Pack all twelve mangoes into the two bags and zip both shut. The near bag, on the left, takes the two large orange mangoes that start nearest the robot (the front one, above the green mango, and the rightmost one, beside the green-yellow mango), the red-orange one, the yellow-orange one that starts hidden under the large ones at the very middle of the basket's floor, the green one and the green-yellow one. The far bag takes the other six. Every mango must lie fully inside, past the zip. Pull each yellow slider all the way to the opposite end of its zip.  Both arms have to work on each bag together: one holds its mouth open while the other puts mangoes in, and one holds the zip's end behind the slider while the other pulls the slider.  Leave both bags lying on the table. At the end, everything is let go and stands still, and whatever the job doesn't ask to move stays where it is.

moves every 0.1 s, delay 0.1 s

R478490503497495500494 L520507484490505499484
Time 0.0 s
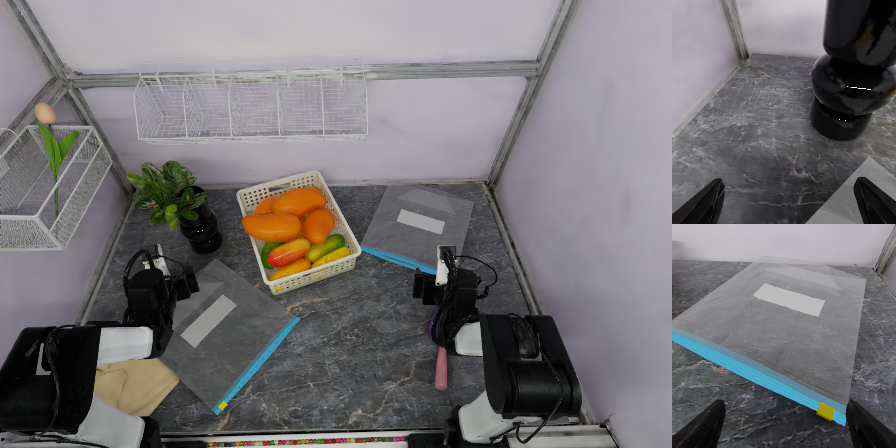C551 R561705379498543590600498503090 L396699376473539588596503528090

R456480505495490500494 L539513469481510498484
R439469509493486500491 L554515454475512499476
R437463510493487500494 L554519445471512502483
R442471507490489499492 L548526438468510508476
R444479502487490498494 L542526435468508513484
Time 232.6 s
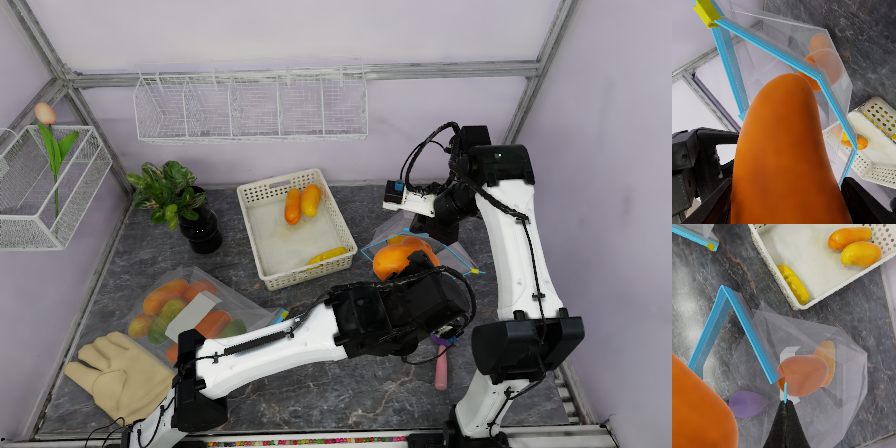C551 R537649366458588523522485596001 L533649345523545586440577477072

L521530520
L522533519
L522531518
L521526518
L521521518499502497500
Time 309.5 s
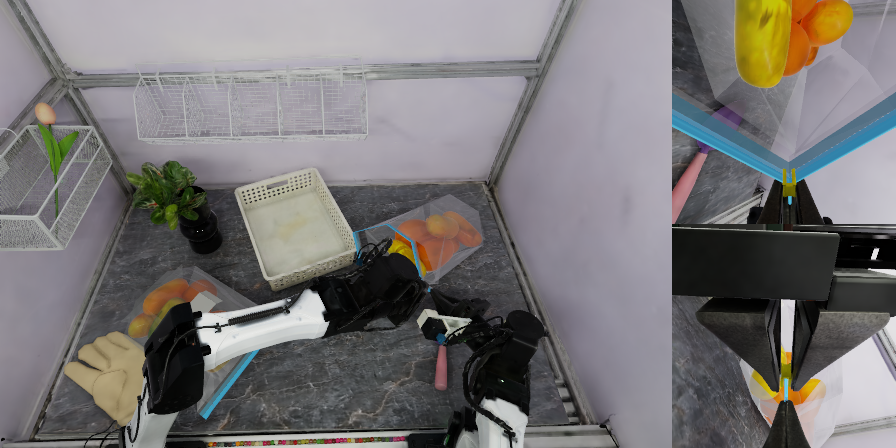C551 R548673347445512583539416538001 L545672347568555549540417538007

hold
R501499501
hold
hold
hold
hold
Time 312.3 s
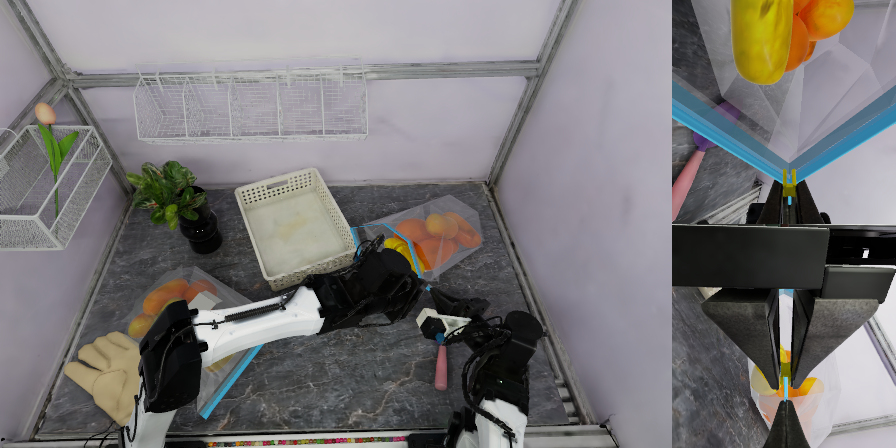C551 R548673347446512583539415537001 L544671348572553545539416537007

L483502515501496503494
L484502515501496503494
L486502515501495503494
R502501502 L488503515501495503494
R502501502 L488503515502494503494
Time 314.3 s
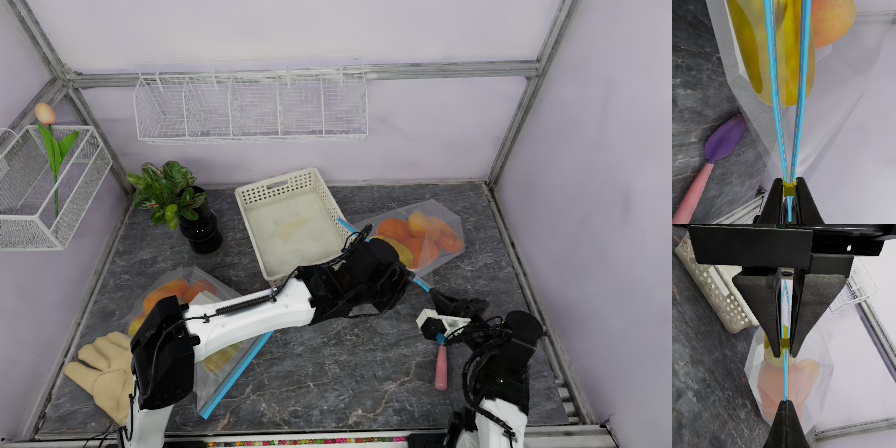C551 R548673347445512583539416538001 L538672354568555548540417538007

L509501491
R498499499 L509501490499503498494
R498499499 L510501489499503498494
R498499499 L510501489499503498494
R498499500 L509501490498504498494
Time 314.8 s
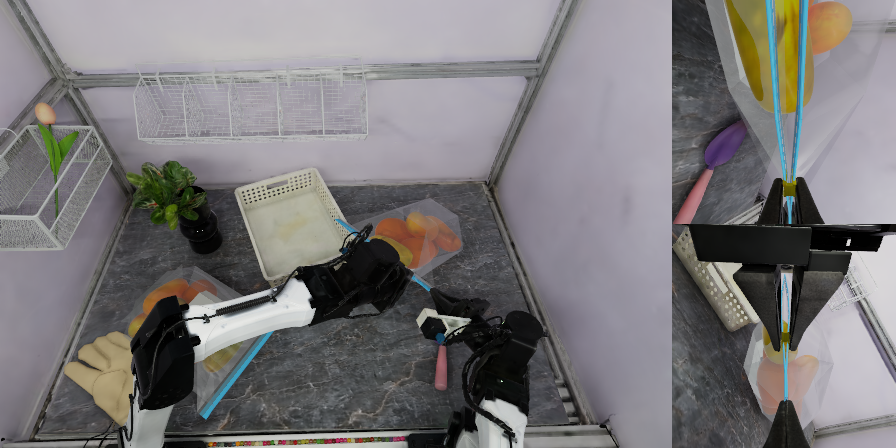C551 R548673347446512583539416537001 L538672354566555551540417538007

R498499500 L509501491498504498494
R498499500 L509501491498504498494
L508501492498504498494
L498501502498504498494
L489501512498504498494
L484501517498504498494
L477501522497504498494
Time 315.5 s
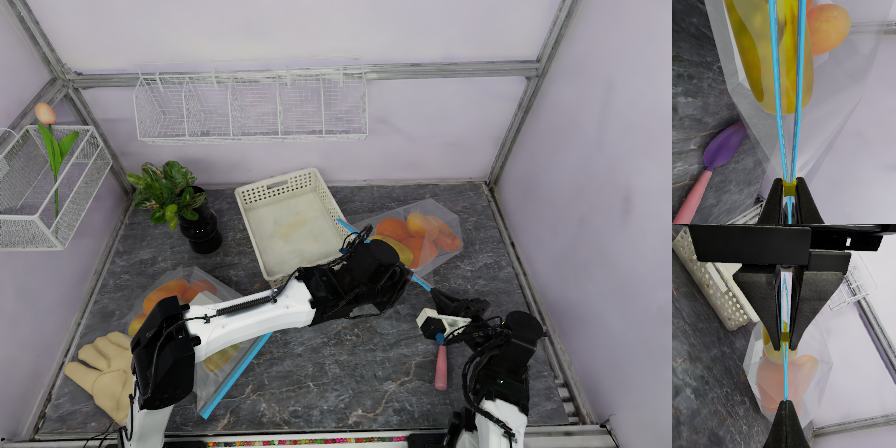C551 R549674347447512584538415537001 L537672356568554550539416537007

R499498499 L471500526497503499494
R498497498 L467499528498503499494
R497497498 L464499531498503499494
R497497498 L462499533498503499494
R497497498 L461499534498503499494
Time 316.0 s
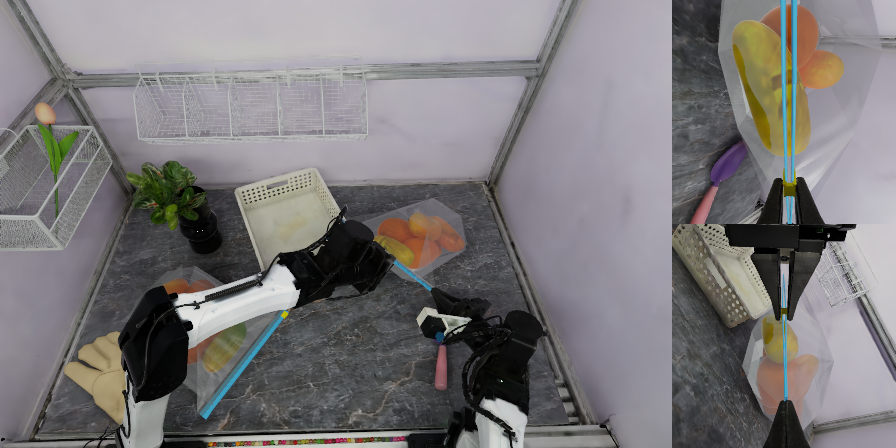C551 R549674347448513584539416537001 L527673367568554549539416538007

R497498498 L460499534498502499494
R497498498 L471498522
R497498499 L471498521
R497499499 L470498523
R497498499 L466498526
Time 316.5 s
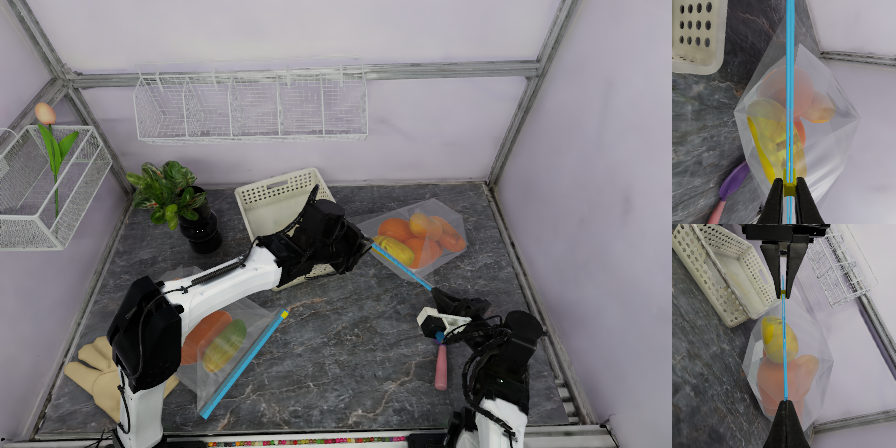C551 R549674347448513584539416537001 L517673377569554548539416539007

R498498499 L466498526
R498498499 L474498519498502499494
R498498499 L479498515498502499494
R499499499 L483498513499503499494
L484498512499503499494
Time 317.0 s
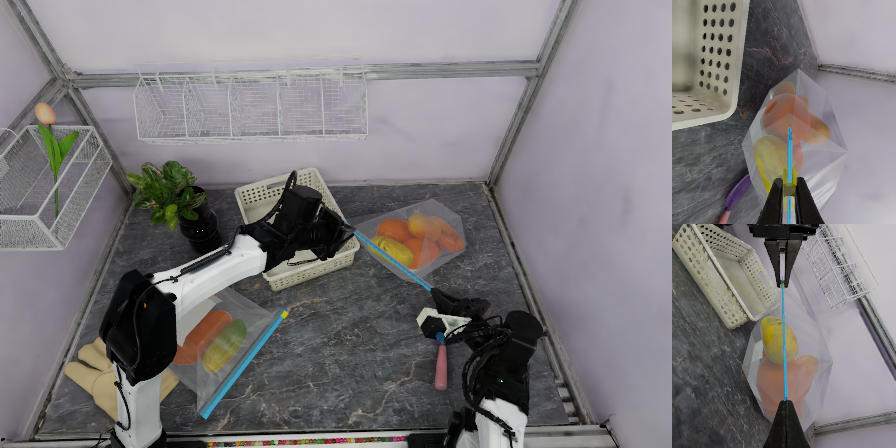C551 R549674347447512584539416537001 L508673385569554549538416540007

L488497509499503499494
L490498508498503499494
L492499507498503499494
L491500508498503499494
L492501507498503499494
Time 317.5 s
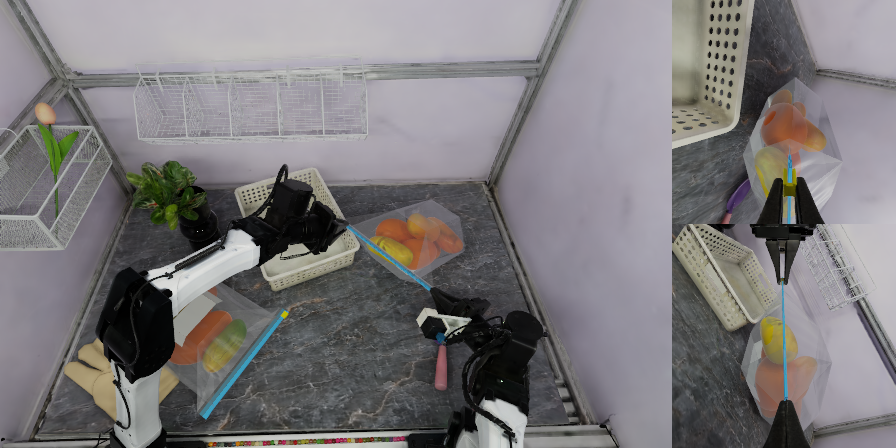C551 R548673347446511583539416537001 L504672388569554549538416539007

L493502507498503499494
L493502507498503499494
L495502506498503499494
L496502505498503499494
L496502504498503499494
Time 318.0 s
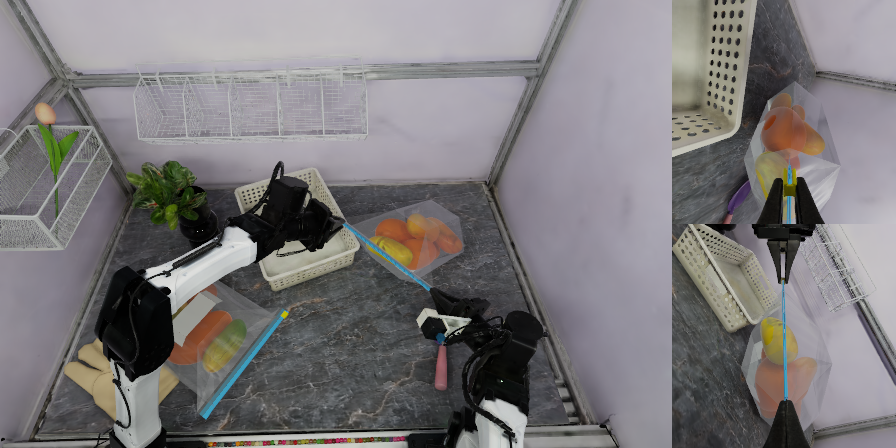C551 R548673347446511583539416537001 L503672390569554549538416539007

L496503504498503499494
L496503504498503499494
L496503504498503499494
L495503504
L495503503
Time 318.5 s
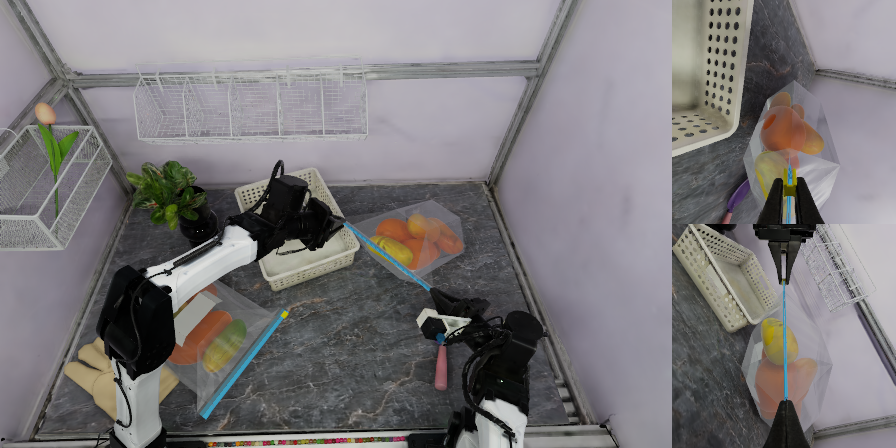C551 R548673347445511583539416537001 L503672390571553547537416539007

L495503502
R501501501 L495502502
R502501501 L496502502
R502500502 L497502502
R503500502 L497501502
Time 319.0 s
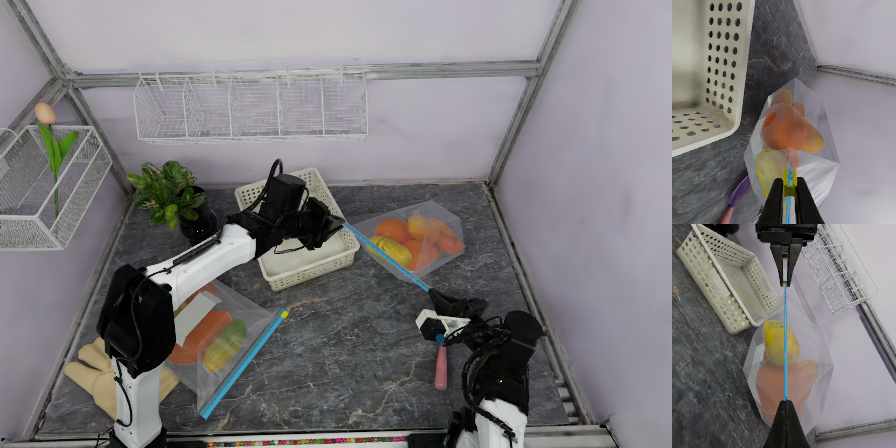C551 R547673346444512582539416538001 L503672390572553545538416540007

R503500502 L497501502
R503500502 L497501502
R503500502 L498501502
R503500502 L498501502
R503500502 L498501502
R502500501 L498501502
R502500501 L498501502
R502499501 L498501502
R502500501 L498501502
R502500501 L498501502
R502500501 L498501502
R502500501 L498501502
R502500501 L498501502
R502499501 L498501502
R502499501 L498501502
R502499501500501500519 L498501502
R502500501500501500519 L498501502
R501499500500501500513
R496499498 L513497490500505498494
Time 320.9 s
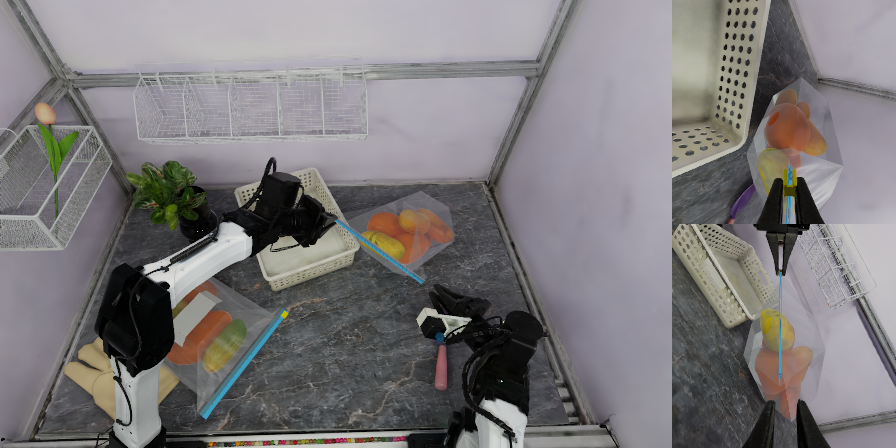C551 R549673347448512585538415536019 L495673396565556552537417542007

R494499498500497502500 L524496481499509496494
R494499498499497502500 L524496481499509496494
R501497488499497502500 L520496484499508496494
R509496478499497502500 L513496489499506496494
R509482477499497501500 L507496494499504496494
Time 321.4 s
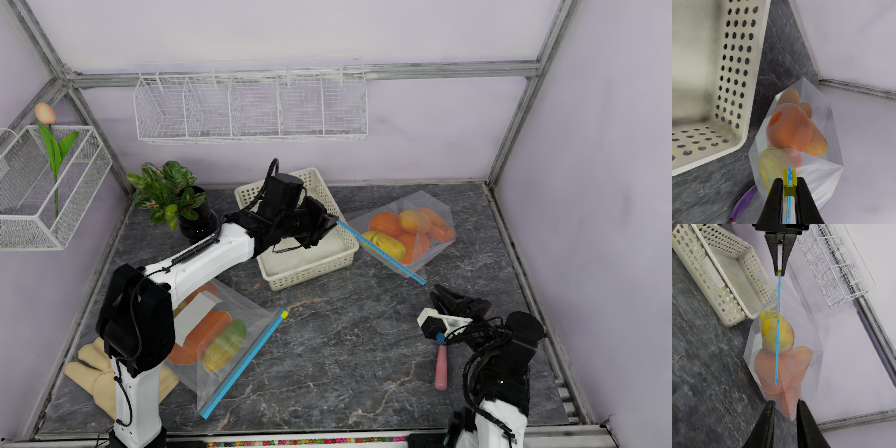C551 R552673346450512586540415535019 L500673392567555549539417540007

R501469480499495501500 L503497498499502497494
R492476487498492502500 L501498499
R490478491496493504500
R493477493495495504500
R495471495496497504500
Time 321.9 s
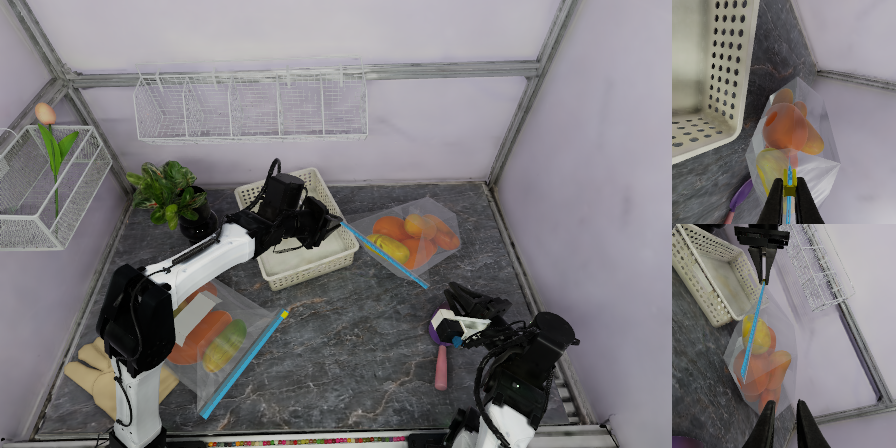C551 R553660342448510585537413533019 L502672391570554547538416540007

R496466496497497503500 L508500497500494501494
R496468497495498504500 L517500494501490501494
R497471498495498504500 L521499493502487502494
R497484498495498504500 L528501491501483502494
R497499498495498504500 L530502494501478502494
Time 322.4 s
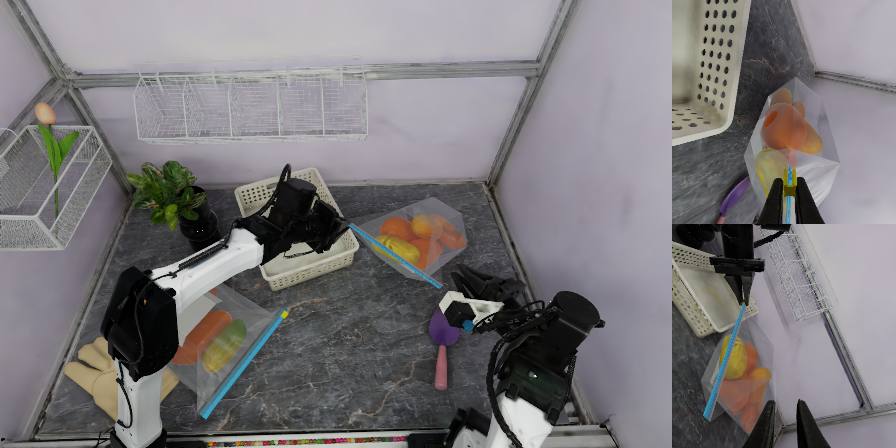C551 R553643341447509585536413532019 L509672387567554551535416542007

R497507498495498504500 L532507496503474501494
R497507499496498503500 L531511498504472500494
R497505499497498502500 L516510503504477500494
R497505499497498502500 L511513505506477499494
R498503499498498502500 L511514504508477498494
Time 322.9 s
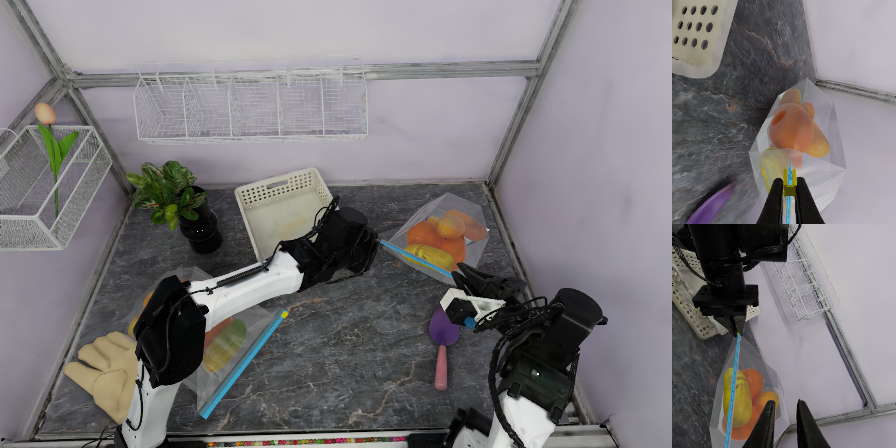C551 R553644341447511584538415535019 L525678380556554563527416547007

R498502499 L507509507509480498494
R498500499 L509520501509482499494
L509525498510483498494
L504522501509485499494
L500531499510487499494
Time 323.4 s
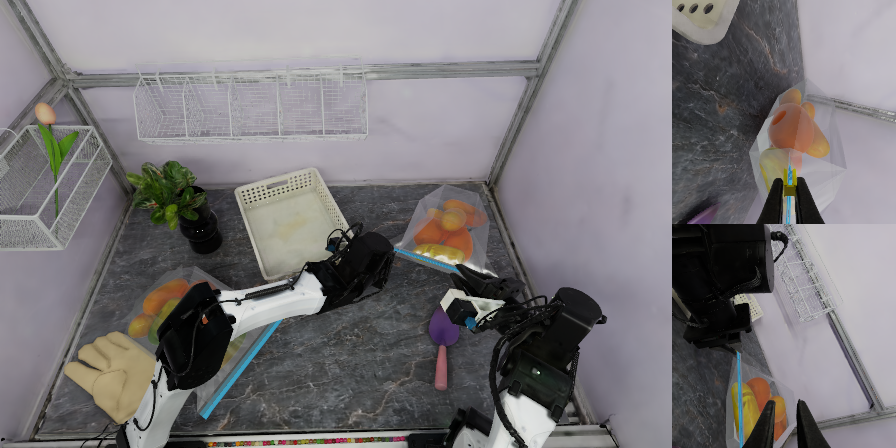C551 R552645341446511583539416537019 L532685378547545576516411543007

L496536499512488498494
L493526501511489498494
L492526502511491499494
L492522502513493498494
L491521503514494498494
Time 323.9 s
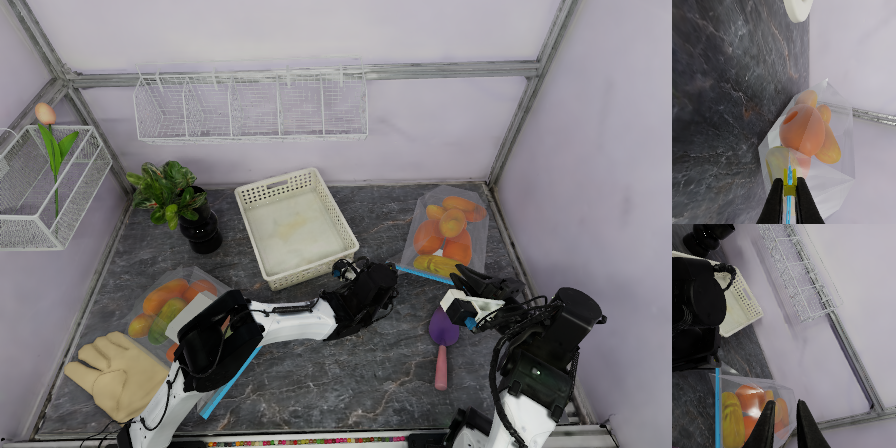C551 R552645341445511583539416537019 L533697375545536582511407535007

L491524502513494499494
L492516503509494500519
L491512502506495503519
L491510502503496505515
L491509501502496505500
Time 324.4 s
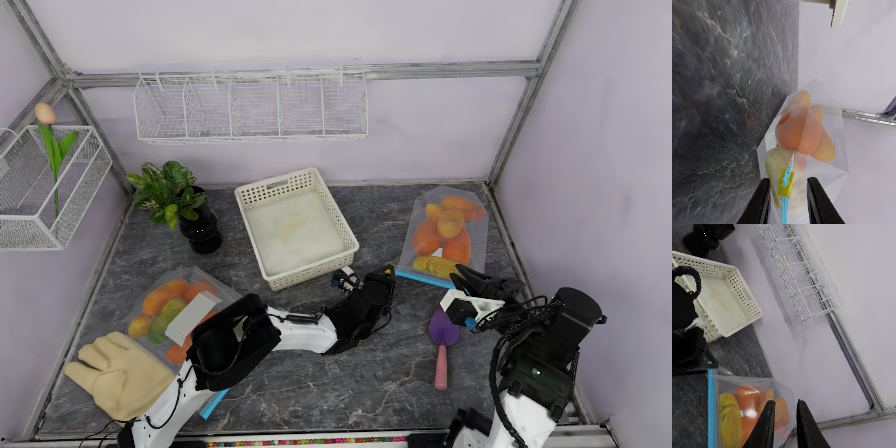C551 R552645341445511583539416537019 L533701376545525586505404526024

L492510501501496506500
L491511501501496506500
L488509491501497506500
L486506481500498505500
L488492477
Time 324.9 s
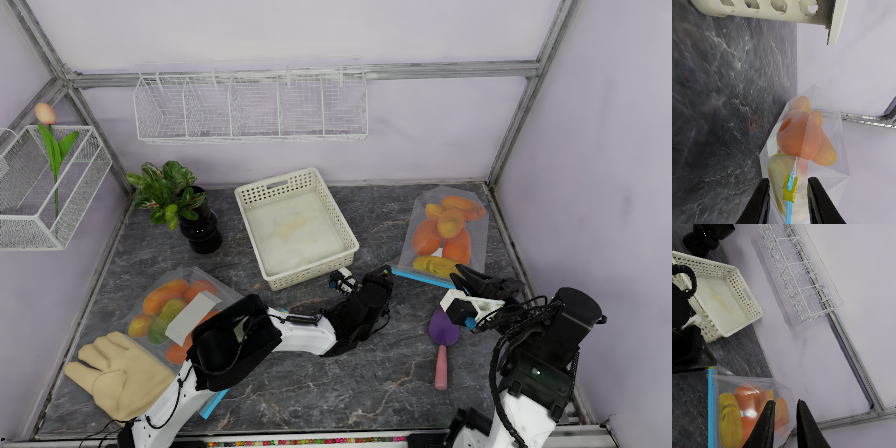C551 R552645341445511583539416537019 L529706374540528587510404526025

L492469479
L497440489503499495500
L499427497503499493500
L499432501502499495500
L499454501501499497500
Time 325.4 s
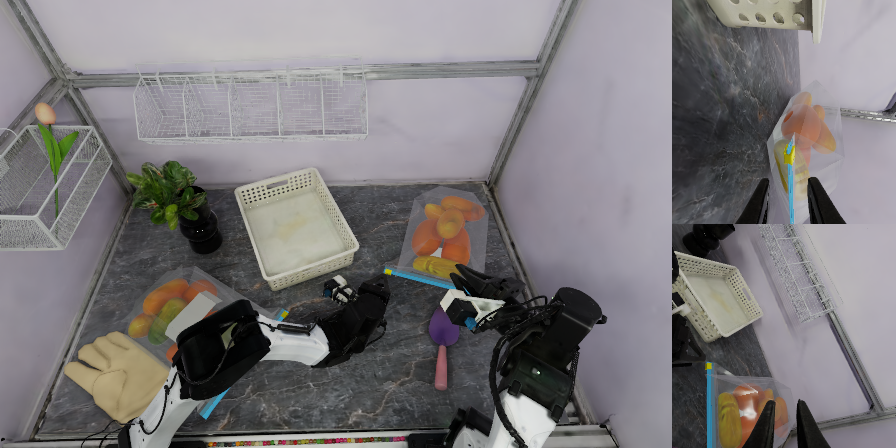C551 R552645341446511583539415537019 L527696368541527587510404525025

L500464501
L500468501
L500463501
L501457502501499497500
L501455502501499496500
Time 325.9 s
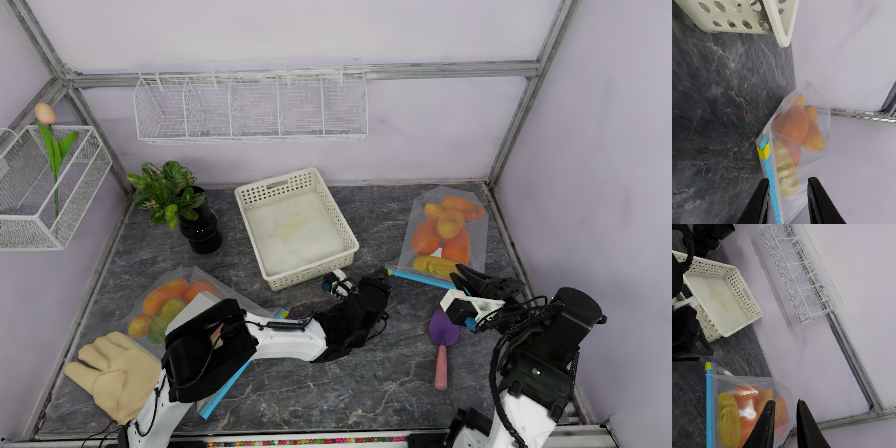C551 R552645341446511583539415537019 L527692368540529587513404526025

L501458501501499495500
L500462501501500496500
L499464500501500496500
L500463500501500496500
L500463501501500495500
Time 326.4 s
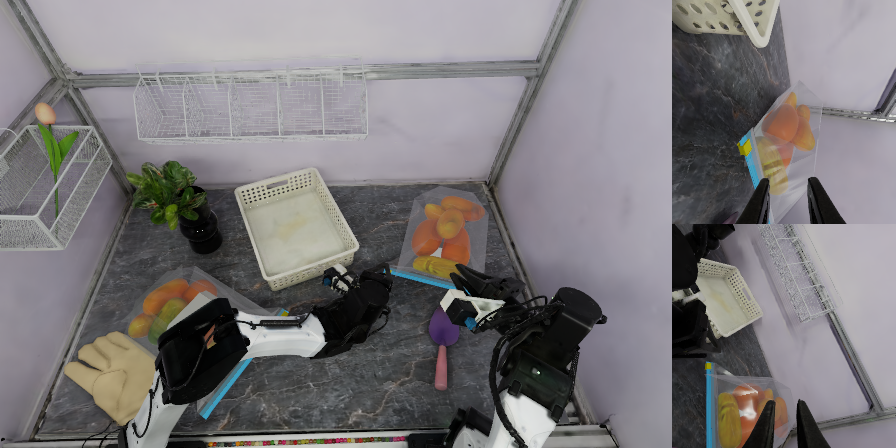C551 R552645341446511583539415537019 L527688368540529587513404526025

L501464501502500495500
L500467501502499495500
L500469501501499495500
L500470501501500495500
L501469501501500495500
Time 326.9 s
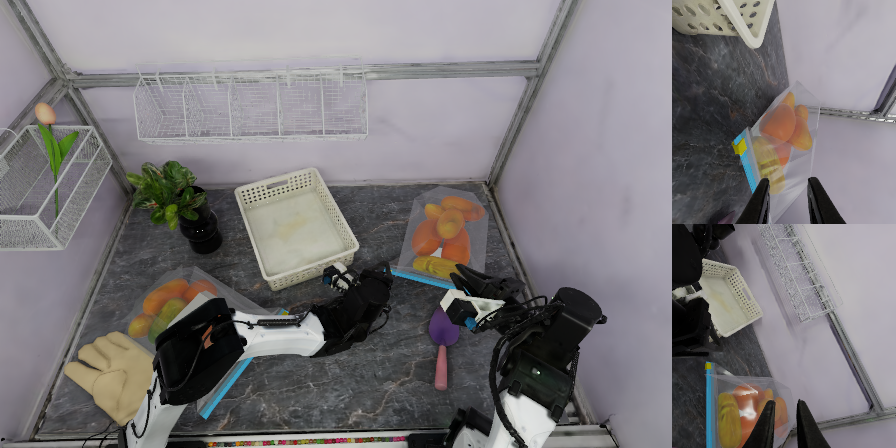C551 R552645341446511583539415537019 L527686368540529587513404526025

L501472501501500495500
L501481501501500496500
L500494500
L499506500
L499509500
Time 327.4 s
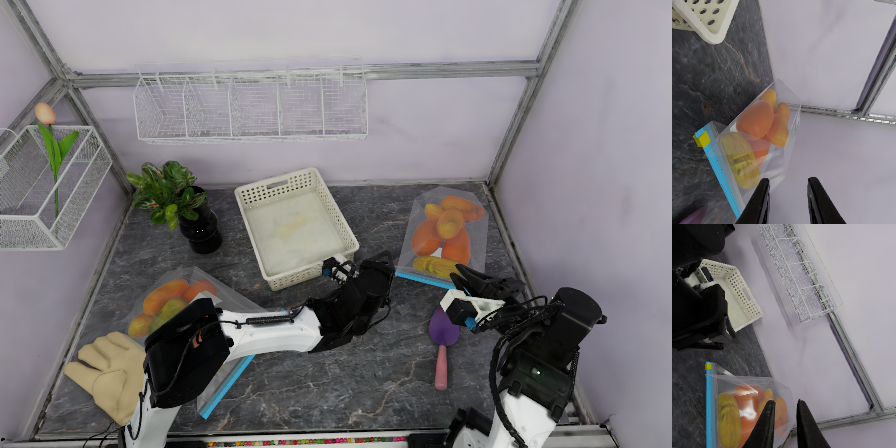C551 R552645341446511583539415537019 L528677368541525588508403524025

L500508500
L500508499
L500507500
L500507500
L500507500
L500507499
L500507499
L500506499
L501505500
L501503500
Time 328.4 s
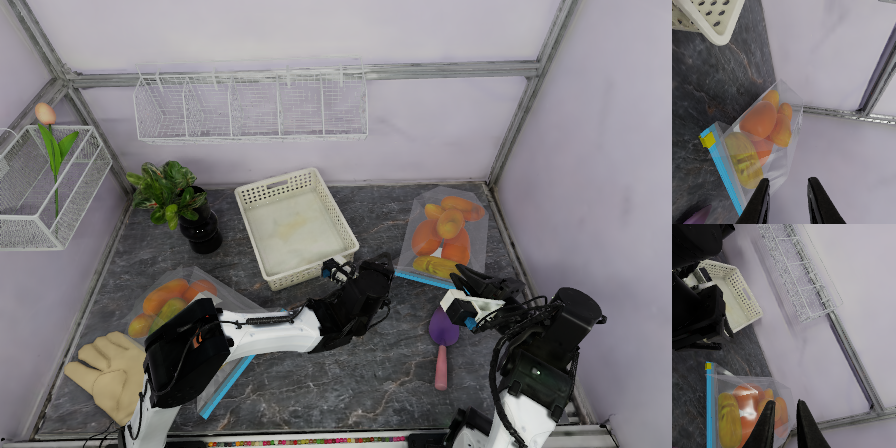C551 R552645341445511583539415537019 L527678368541526588508403525025

L501503500
L501503500
L500503500
L500503500
hold
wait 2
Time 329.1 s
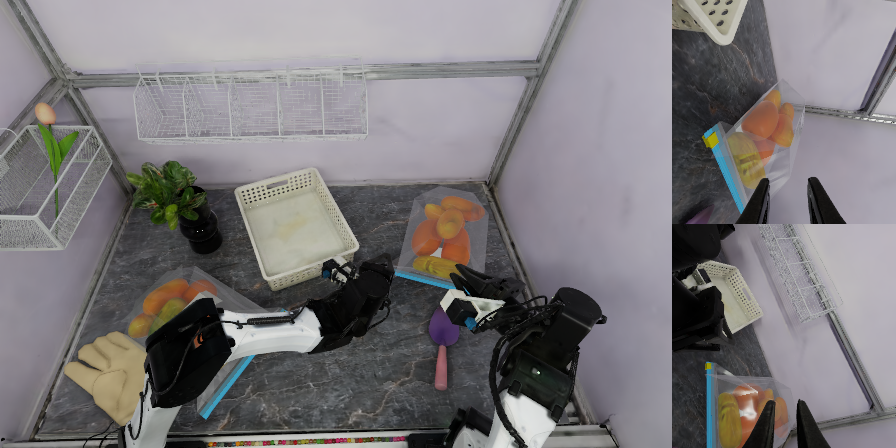C551 R552645341445511583539415537019 L528679368541526587509404525025

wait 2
L490487493502505512500
L479475485504510525500
L470467481505515536506
L466452481507519539506
L465457486508522540506
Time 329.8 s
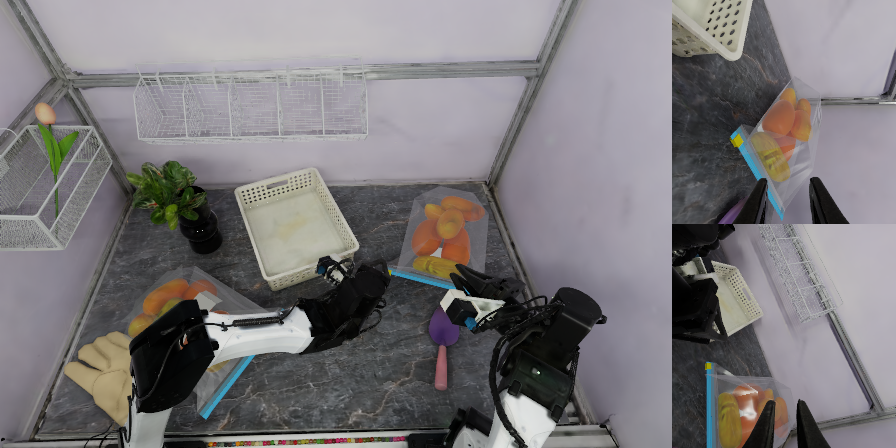C551 R552645341445511583539415537019 L522674363543536583537409520030

L463475491507523544500
L464494496505526546505
L465503498504528546500
L467503502504531543505
L468498504505533539500
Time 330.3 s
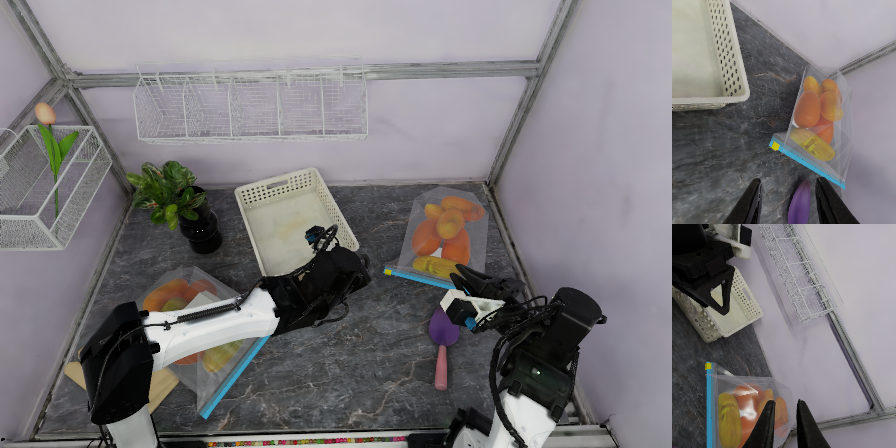C551 R552645341445511583539415537019 L509675363542556572580441499037

L469497507505537535500
L470499509505539533500
L471504511505542530500
L473508512505544528500
L474515512504546525500
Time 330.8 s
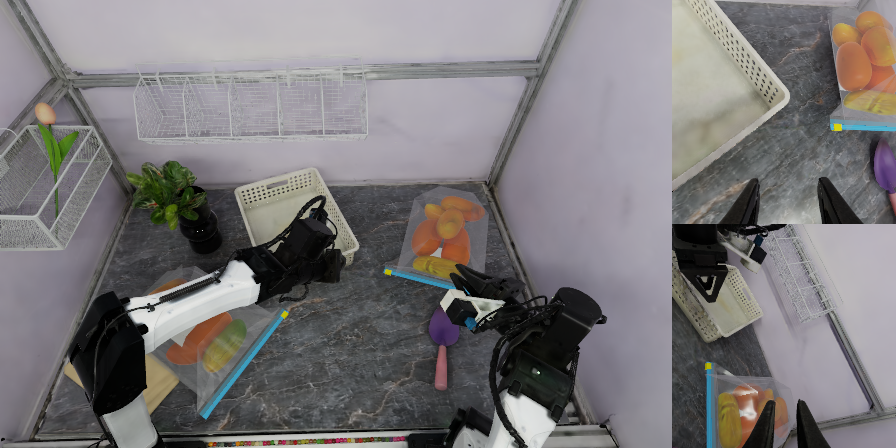C551 R552645341446511583539415537019 L496680370543572554589476461039

L475523513503548523500
L474524511503550520500
L473521509503552516500
L480515505504547510500
L488512501504541506500
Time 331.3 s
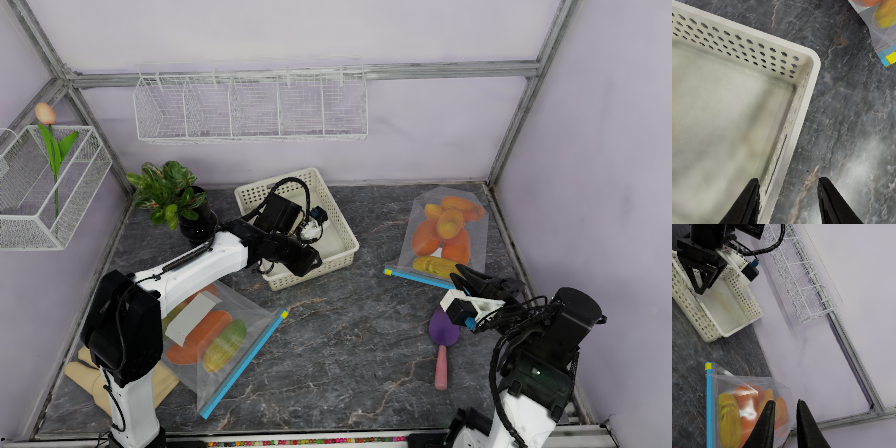C551 R552645341446511583539415537019 L483692379546583531560496420039

L503515497503529502500
L515518498502519500500
L517515499501511499500
L516509503502506498500
L514498503502504497495
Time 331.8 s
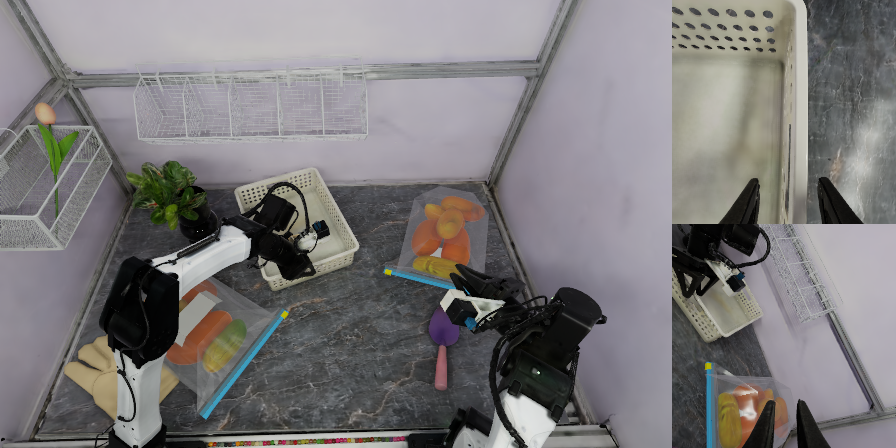C551 R552645341446511583539415537019 L483704379548585520541498409039

L512490503503503496495
L509488502503503496493
L508487502502503497493
L507488501502503497493
L507489500501502497493
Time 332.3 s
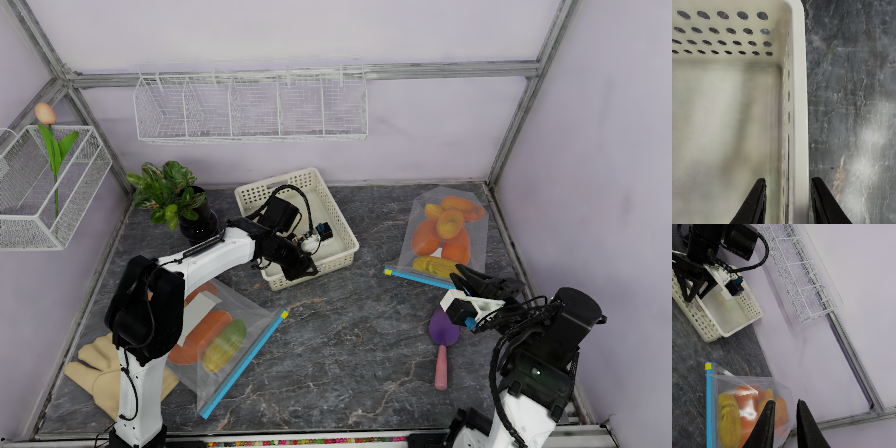C551 R552645341446511583539415537019 L485703380550584521540499408027

L506491500501502498493
L504493499500501498493
L502495499500501499493
L500498498500500500493
L499499499500500500493
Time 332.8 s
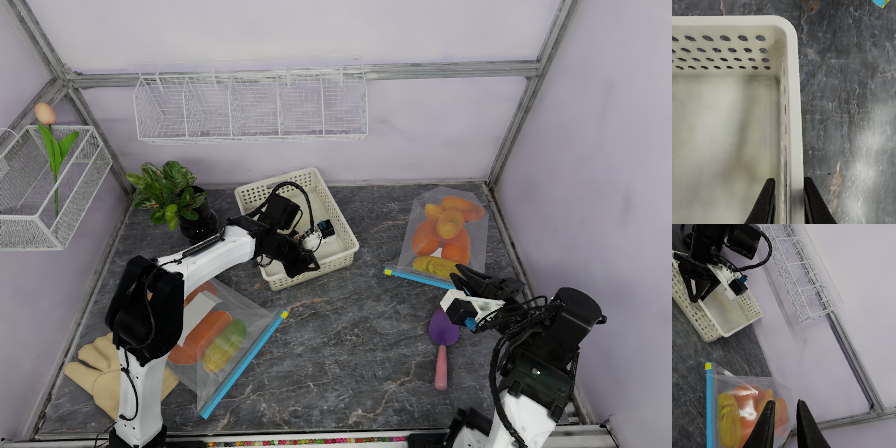C551 R552645341446511583539415537019 L486701380552583521539499408014

L499499499500500501494
L499499499500500501495
L498499500500499501495
L499499500500499500495
L499499500500499500506
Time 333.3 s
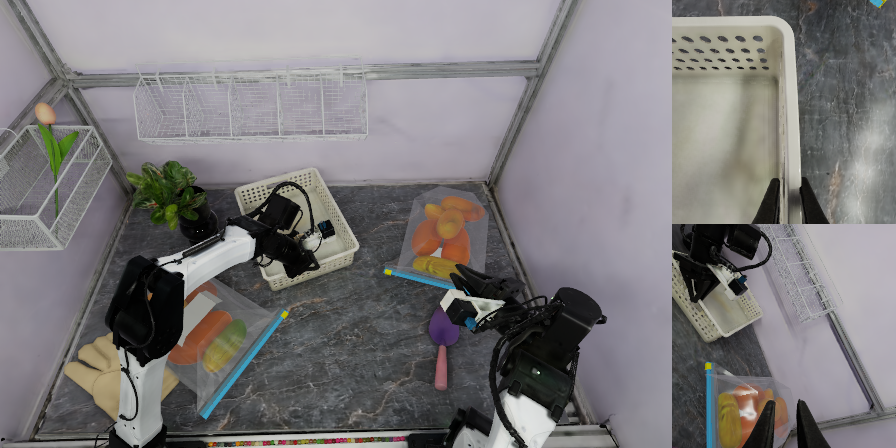C551 R552645341446511583539415537019 L486701380552583520538499408011

L500499496
L501499492500500500500
L501499489
L502499485500501500500
L501499486
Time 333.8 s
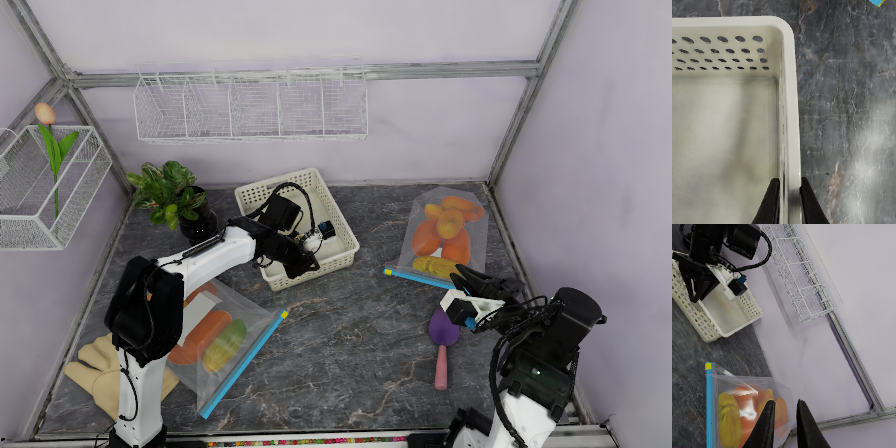C551 R552645341446511583539415537019 L487701379552583521538500407011

L501499489
L500499493499500499526
L500499493498500499526
L500499494499500499515
L500498495
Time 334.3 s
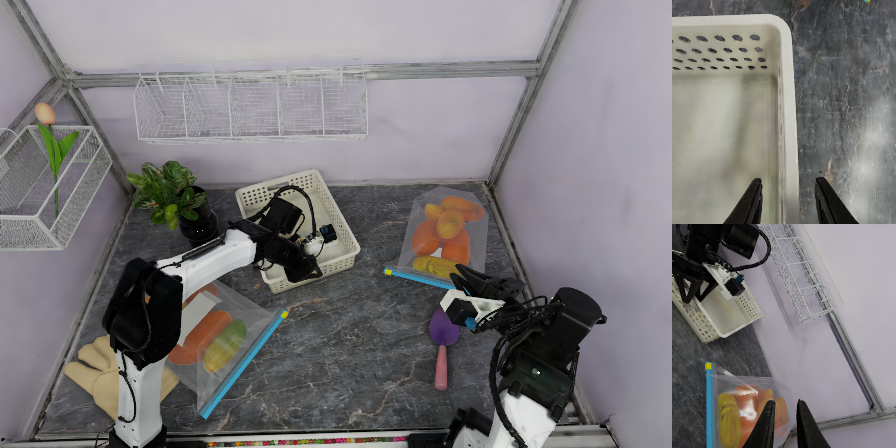C551 R552645341446511583539415537019 L487702377551583520537500407035

L500498496
L501496499
L494483498
L488472496
L482461494
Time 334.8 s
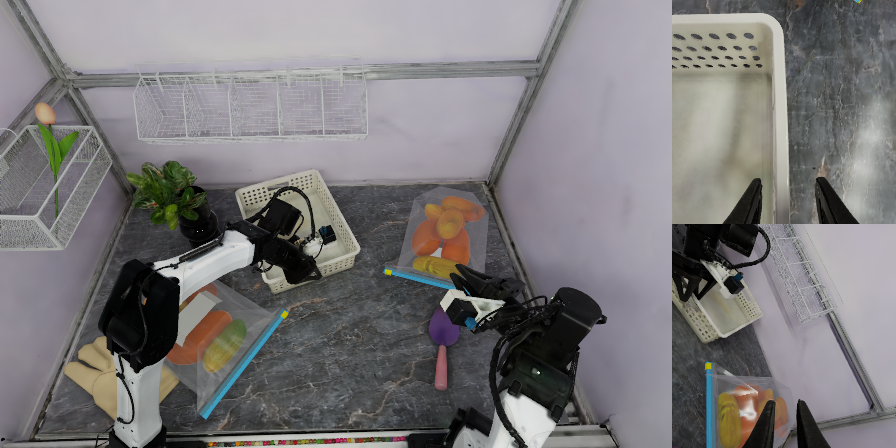C551 R552645341446511583539415537019 L486699375552583520537499407035

L480455493
L479447497499500501515
L482440499500500501515
L483435498499501502520
L483435494498501502513
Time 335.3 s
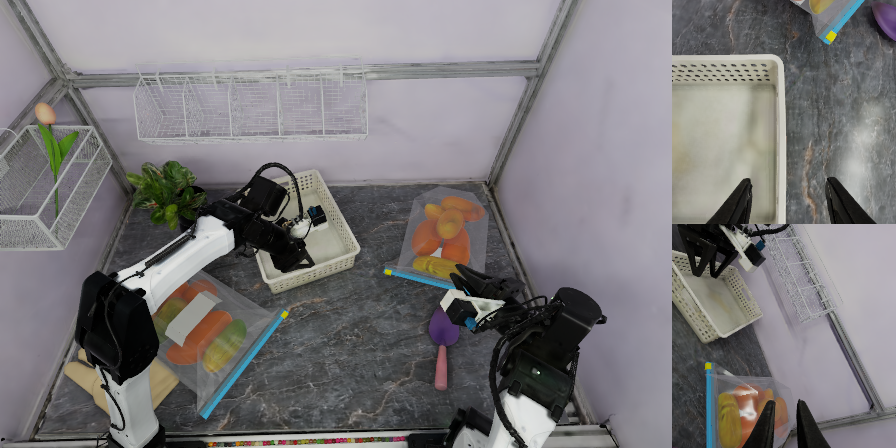C551 R552645341446511583539415537019 L482676374554581522538500407056

L485459494497501503507
L487488494495501504500
L488513494493501506500
L491516498495501505500
L493513503497500503500
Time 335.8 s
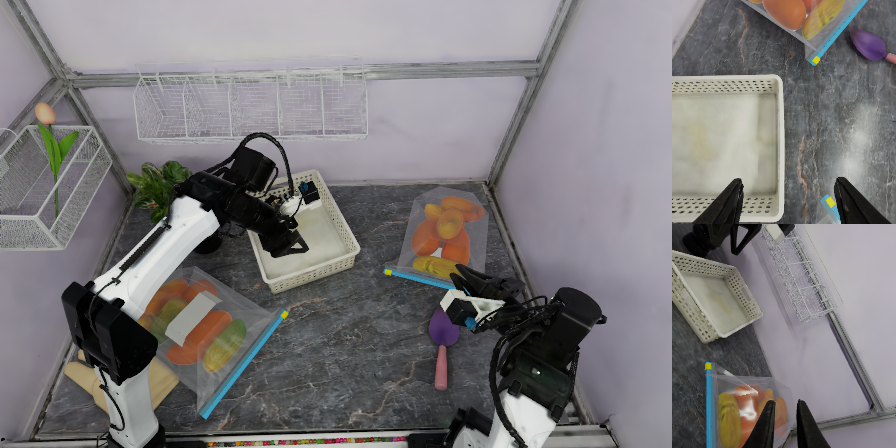C551 R552645341446511583539415537019 L480663371554581521537499407062

L495511505498500503500
L496510505
L498510504
L500506504
L500501504
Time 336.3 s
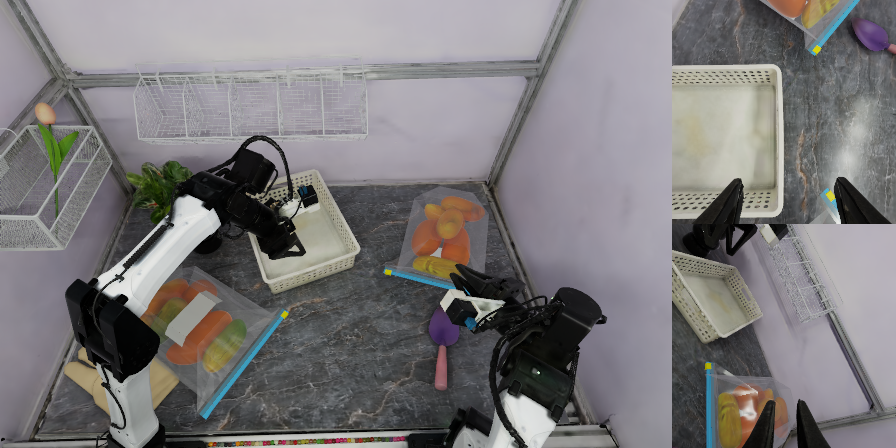C551 R552645341446511583539415537019 L479666371552583518537497407062

L500497503
L500496502
L500498502
hold
hold
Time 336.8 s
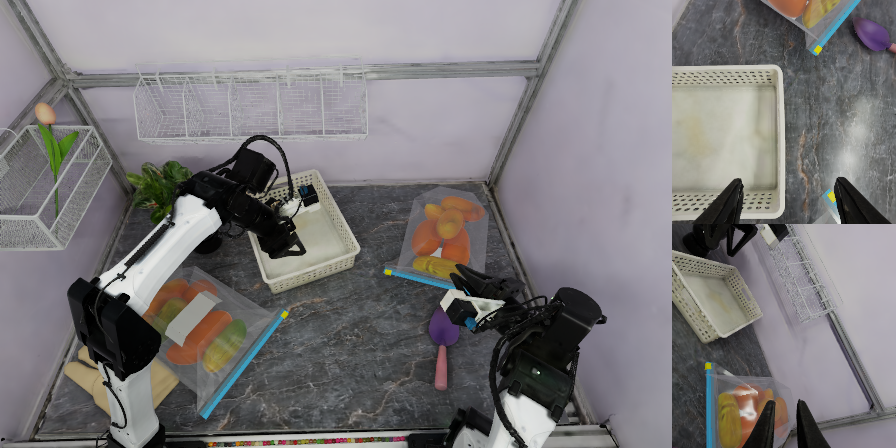C551 R552645341446511583539415537019 L479665372552583519536498407062

hold
hold
hold
hold
hold
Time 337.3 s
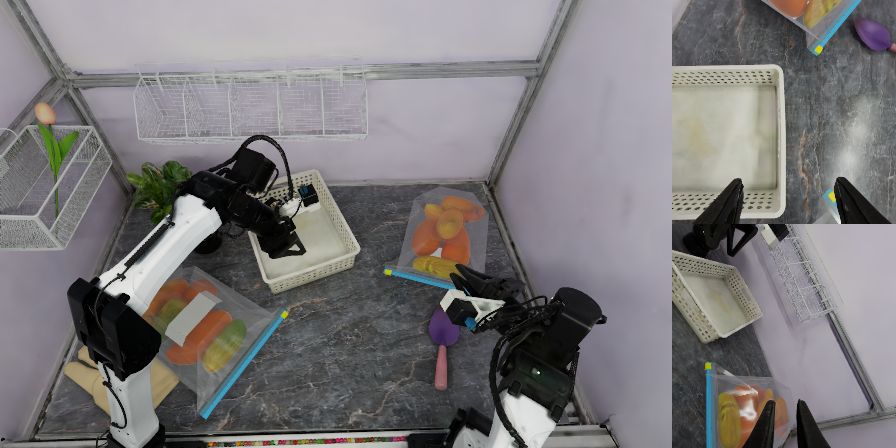C551 R552645341446511583539415537019 L478665372552583519537498407062

hold
hold
hold
hold
hold
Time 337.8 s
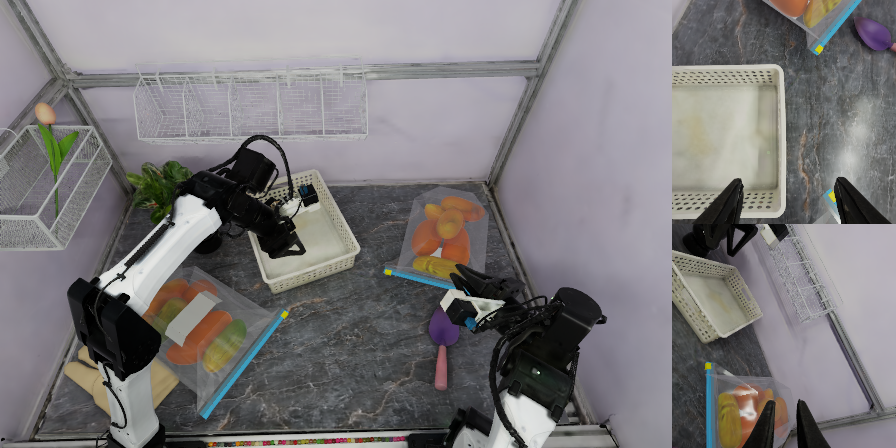C551 R552645341446511583539415537019 L478665372552583519537499407062

done
